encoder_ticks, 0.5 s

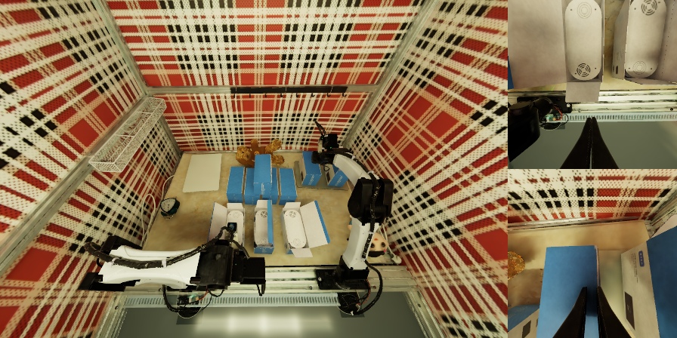R joints 0 121 104 -34 4 4, 563 -316 138, 62 -8 -78, -11 -99 1, 15. L joints -92 70 69 -88 -17 -91, 46 126 189, 28 0 -96, -2 -100 0, 0. Camera -50 53 799, 63 0 -77, -1 -100 -1
2051,3426,3227,1666,2099,2096,15,1006,2848,2834,1042,1857,1015,0

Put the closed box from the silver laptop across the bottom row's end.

2057,3432,3344,1525,2091,2104,41,1006,2848,2834,1042,1857,1015,0
